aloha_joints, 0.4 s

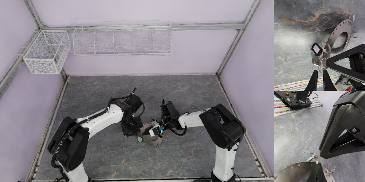R joints 30 113 52 5 -67 -83, 249 16 71, -26 91 -32, 79 40 47, 2. L joints -38 99 70 -51 17 -55, 241 50 94, -6 -34 -94, 26 -91 31, 9. Camera -119 62 871, 64 -1 -77, -2 -100 0
[-0.663, 1.724, 1.227, -0.888, 0.302, -0.959, 0.10, 0.522, 1.968, 0.908, 0.096, -1.170, -1.441, 0.02]

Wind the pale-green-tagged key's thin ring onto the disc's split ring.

[-0.723, 1.671, 1.158, -0.808, 0.210, -1.030, 0.10, 0.522, 1.968, 0.908, 0.096, -1.170, -1.441, 0.00]
